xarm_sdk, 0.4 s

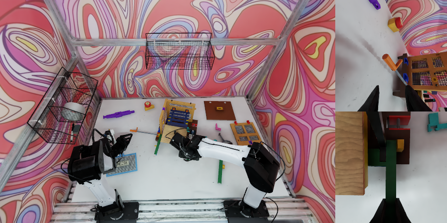R 259 -53 78, 38 -8 -92, -23 -97 -1, 14. L 367 285 72, 83 -48 -30, 9 -42 90, 35. Camera -119 63 905, 63 -1 -77, -2 -100 -1
right.set_servo_cartesian([259.4, -53.2, 77.8, -179.3, -22.7, -13.4])
right.set_gripper_position(127)
left.set_servo_cartesian([367.5, 284.8, 71.8, 108.4, -17.5, 54.3])
left.set_gripper_position(327)

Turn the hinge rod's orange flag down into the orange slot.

right.set_servo_cartesian([259.3, -53.2, 77.9, -179.2, -22.6, -13.4])
right.set_gripper_position(0)
left.set_servo_cartesian([374.7, 296.3, 70.3, 101.6, -2.4, 60.7])
left.set_gripper_position(337)
